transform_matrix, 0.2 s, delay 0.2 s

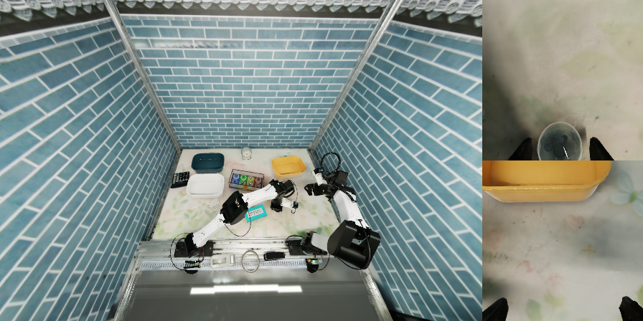R 301 -389 135, 57 9 -81, 18 -98 1, 93. L 217 -183 24, -8 -24 -97, -95 31 0, 47. Camera -107 61 891, 63 -1 -77, -1 -100 1
right matrix: 0.800 0.179 0.573 0.301 0.153 -0.984 0.094 -0.389 0.581 0.013 -0.814 0.135; gripper: 0.093
left matrix: -0.302 -0.950 -0.080 0.217 -0.919 0.312 -0.240 -0.183 0.253 0.001 -0.967 0.024; gripper: 0.047

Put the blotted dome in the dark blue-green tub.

right matrix: 0.800 0.179 0.572 0.301 0.152 -0.984 0.094 -0.389 0.580 0.012 -0.815 0.135
left matrix: -0.298 -0.951 -0.080 0.218 -0.919 0.309 -0.244 -0.184 0.256 0.001 -0.967 0.021; gripper: 0.048
